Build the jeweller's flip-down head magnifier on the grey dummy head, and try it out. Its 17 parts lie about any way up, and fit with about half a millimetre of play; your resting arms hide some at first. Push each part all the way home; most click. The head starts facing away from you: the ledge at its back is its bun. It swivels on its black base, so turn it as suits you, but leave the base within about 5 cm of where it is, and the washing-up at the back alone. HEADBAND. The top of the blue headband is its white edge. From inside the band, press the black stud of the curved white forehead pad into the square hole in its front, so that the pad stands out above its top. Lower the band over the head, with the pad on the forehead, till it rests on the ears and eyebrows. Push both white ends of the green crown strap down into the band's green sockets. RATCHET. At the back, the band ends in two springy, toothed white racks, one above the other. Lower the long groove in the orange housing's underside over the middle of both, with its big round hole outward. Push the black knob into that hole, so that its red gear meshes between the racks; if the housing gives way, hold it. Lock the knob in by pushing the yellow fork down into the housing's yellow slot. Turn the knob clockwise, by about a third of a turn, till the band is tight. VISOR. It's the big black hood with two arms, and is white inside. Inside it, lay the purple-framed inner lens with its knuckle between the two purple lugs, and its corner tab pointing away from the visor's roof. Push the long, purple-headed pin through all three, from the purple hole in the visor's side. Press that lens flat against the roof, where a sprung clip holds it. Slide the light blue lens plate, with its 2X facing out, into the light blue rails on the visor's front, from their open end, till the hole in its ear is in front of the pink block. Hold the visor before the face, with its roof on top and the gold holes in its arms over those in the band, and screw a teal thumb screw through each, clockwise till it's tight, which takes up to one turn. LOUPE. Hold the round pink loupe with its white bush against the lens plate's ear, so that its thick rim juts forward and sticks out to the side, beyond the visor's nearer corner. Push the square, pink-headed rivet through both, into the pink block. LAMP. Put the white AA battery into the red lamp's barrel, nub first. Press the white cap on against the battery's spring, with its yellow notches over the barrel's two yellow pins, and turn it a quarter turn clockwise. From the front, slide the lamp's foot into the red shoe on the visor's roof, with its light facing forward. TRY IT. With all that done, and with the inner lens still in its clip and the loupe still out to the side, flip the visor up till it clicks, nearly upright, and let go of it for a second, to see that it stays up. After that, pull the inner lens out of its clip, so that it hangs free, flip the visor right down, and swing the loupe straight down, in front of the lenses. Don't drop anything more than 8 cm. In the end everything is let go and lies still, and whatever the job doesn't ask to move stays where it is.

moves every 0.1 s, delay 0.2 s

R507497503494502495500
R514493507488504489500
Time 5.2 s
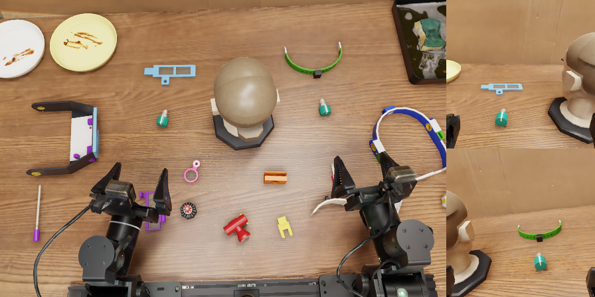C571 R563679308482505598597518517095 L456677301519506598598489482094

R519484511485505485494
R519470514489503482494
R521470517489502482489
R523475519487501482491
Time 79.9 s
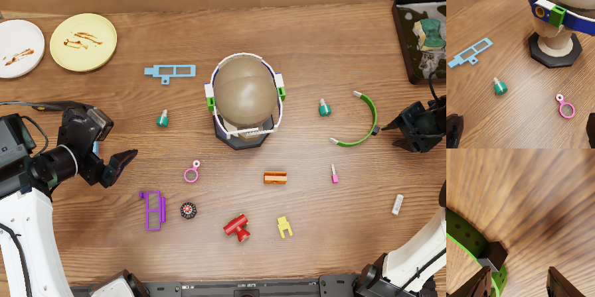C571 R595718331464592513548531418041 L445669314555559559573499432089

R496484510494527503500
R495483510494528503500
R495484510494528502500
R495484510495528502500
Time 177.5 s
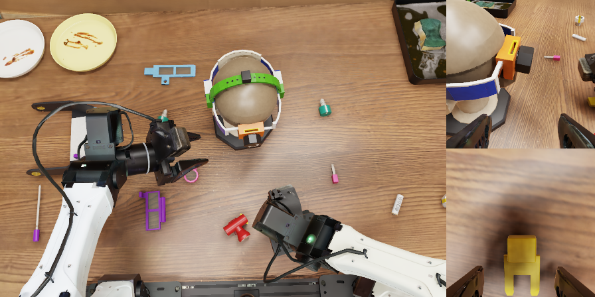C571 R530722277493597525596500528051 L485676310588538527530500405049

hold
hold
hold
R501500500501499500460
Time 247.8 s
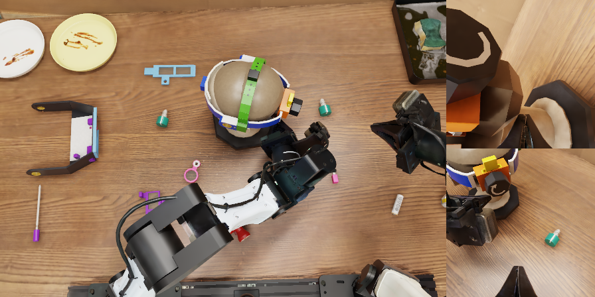C571 R568671319439557556568501573000 L525698334489534593547585474000

L496475491507492493500
L495474492507493493500
L496471494507493493500
L495470494507494493500
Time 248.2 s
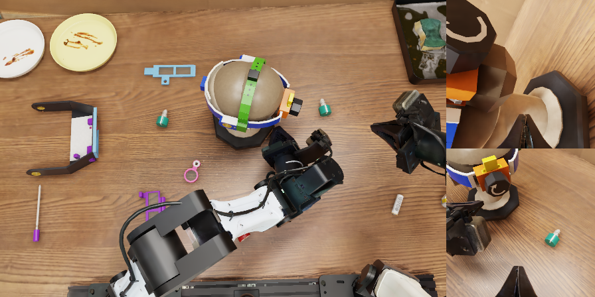C571 R568671319439557556568501573000 L525698329486533593548585477000

L496471494508494493500
L496472495508494493500
L495475496507494494500
L494477499506495495500
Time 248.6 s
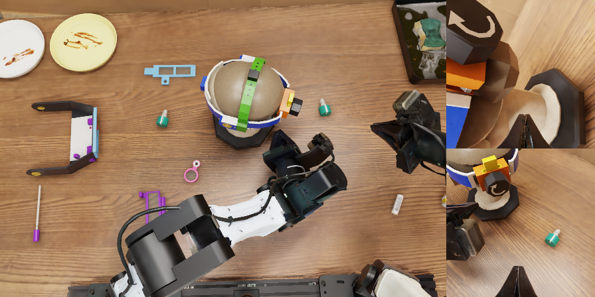C571 R568671319439557556568501573000 L525697327485533593549584478000

L494476501506495494500
L494476501506495495500
L494477501506495495500
L494478501506495495500
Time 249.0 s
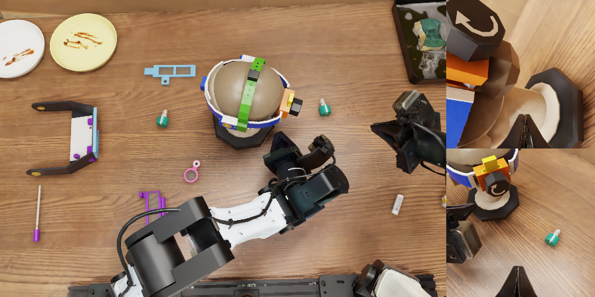C571 R568671319439557556568501573000 L525696326485532593550584479000

L495481501505496496500
L497488501503497497500
L499495501
L500498501
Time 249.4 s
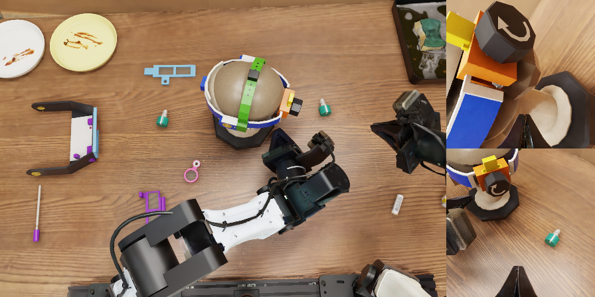C571 R568671319439557556568501573000 L524691326483529594553583484000

L502499501
L502499501
L502499501
L502499501
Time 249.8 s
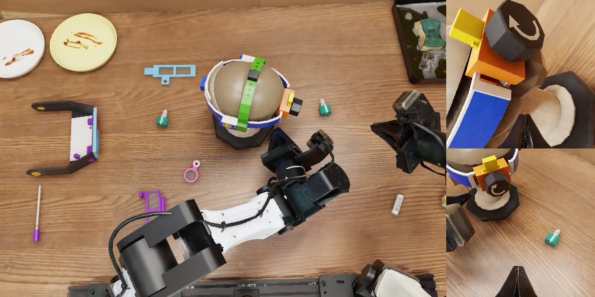C571 R568671319439557556568501573000 L524691326482528594554583486000

L502498501
L502499501
L502499501
hold
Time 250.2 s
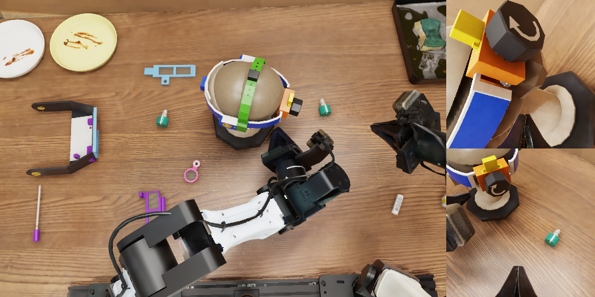C571 R568671319439557556568501573000 L524691326482528594554583486000

hold
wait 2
L489494494500502501500
L477487488499504501500
L469483483498505502500
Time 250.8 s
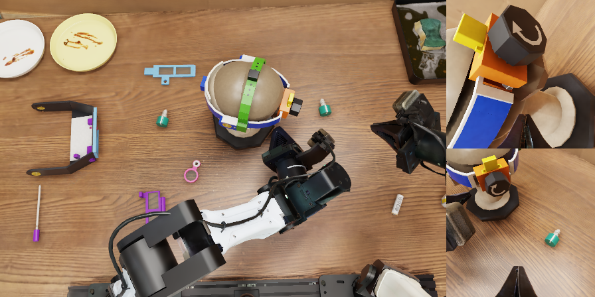C571 R568671319439557556568501573000 L524690326482528594555583486000

L464475485496510501500
L461472488493516500500
L460479492492522500500
L462488497492524500500
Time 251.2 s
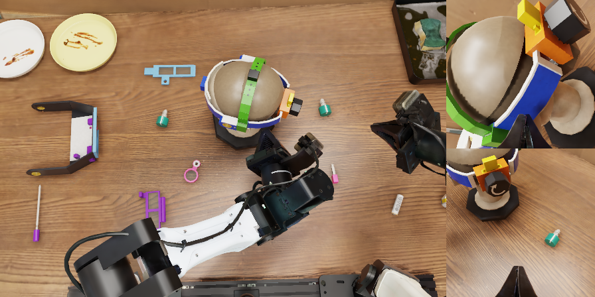C571 R568671319439557556568501573000 L517682322487528595556581484000

L472505498494528502500
L481515497496531503500
L488521496499532505500
L493524495502533506500
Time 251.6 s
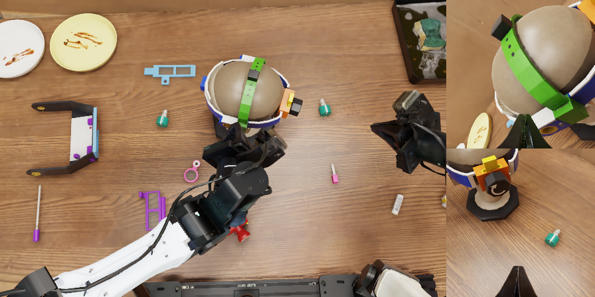C571 R568671319439557556568501573000 L501670320506530595559576472000

L497531495504533509500
L498539494505533511500
L502543493503528512500
L506544492500522511500
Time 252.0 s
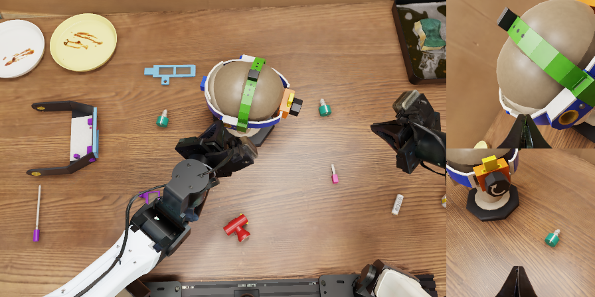C571 R568671319439557556568501573000 L493672322531523592551578464000

L507543492498517510500
L503539493497512508500
L500534494497509507500
L499531495497508506500
